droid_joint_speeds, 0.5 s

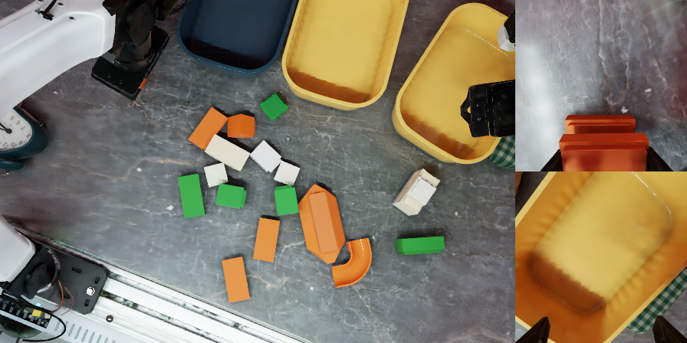R joints 7 118 104 -61 -5 -21, 453 -230 119, 26 10 -96, 49 -87 4, 79. L joints -9 108 74 -56 -12 -93, 336 285 43, 3 21 -98, 99 -11 1, 62. Camera 154 22 743, 14 4 -99, 36 -93 2

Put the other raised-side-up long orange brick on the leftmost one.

[0.00, 0.00, 0.00, 0.00, 0.00, 0.00, 0.17, 0.00, 0.01, -0.01, 0.02, 0.00, 0.00, 0.77]
